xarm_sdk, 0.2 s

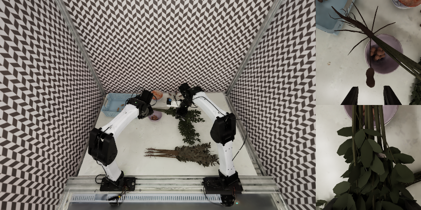R 413 -66 143, 6 35 -93, 98 -21 -1, 78. L 388 147 176, 44 -4 -89, 35 -91 22, 34. Camera -115 55 888, 63 2 -78, 0 -100 -2
right.set_servo_cartesian([412.6, -66.4, 143.0, -179.2, -20.8, 77.9])
right.set_gripper_position(694)
left.set_servo_cartesian([388.3, 146.9, 175.6, 166.2, -22.9, 26.4])
left.set_gripper_position(301)

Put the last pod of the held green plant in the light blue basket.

right.set_servo_cartesian([412.4, -66.5, 142.8, -179.2, -20.8, 77.9])
right.set_gripper_position(659)
left.set_servo_cartesian([402.6, 145.1, 149.6, 166.3, -22.8, 26.0])
left.set_gripper_position(258)
